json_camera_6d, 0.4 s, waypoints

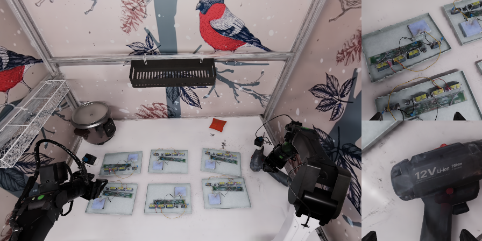R 406 200 810, -14 60 79, 70 -51 51, 75. L -324 233 695, 27 3 96, 93 24 -27, 60. Camera 807, -1 -70 -71
{"right": {"position": [0.406, 0.200, 0.810], "rotation": [-0.704, -0.619, 0.349, 0.697, -0.507, 0.507], "gripper": 0.075}, "left": {"position": [-0.324, 0.233, 0.695], "rotation": [0.243, -0.970, -0.034, 0.933, 0.243, -0.267], "gripper": 0.060}}

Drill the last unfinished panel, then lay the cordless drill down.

{"right": {"position": [0.407, 0.191, 0.794], "rotation": [-0.697, -0.625, 0.351, 0.705, -0.510, 0.492], "gripper": 0.075}, "left": {"position": [-0.324, 0.233, 0.695], "rotation": [0.243, -0.969, -0.034, 0.933, 0.243, -0.267], "gripper": 0.060}}
